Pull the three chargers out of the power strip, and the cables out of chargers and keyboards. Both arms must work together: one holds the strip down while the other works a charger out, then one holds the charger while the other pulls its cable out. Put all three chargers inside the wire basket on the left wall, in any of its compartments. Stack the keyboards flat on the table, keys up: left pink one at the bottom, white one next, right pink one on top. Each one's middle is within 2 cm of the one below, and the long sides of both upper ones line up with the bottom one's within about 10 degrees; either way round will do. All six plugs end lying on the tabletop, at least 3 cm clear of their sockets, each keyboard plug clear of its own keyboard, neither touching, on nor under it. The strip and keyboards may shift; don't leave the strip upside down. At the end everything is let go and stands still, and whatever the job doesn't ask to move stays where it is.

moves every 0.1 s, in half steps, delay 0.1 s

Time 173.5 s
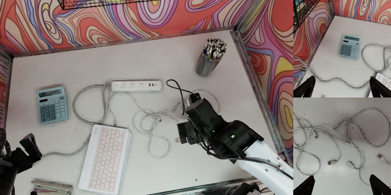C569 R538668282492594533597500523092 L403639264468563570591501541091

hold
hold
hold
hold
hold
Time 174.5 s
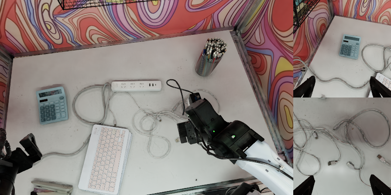C569 R537668282492594534597500523092 L403639264468563570591501541091

hold
hold
hold
hold
hold
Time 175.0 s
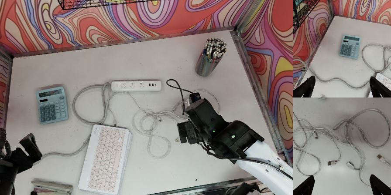C569 R537668282492594534597500523092 L403639264468563570591501541091

done
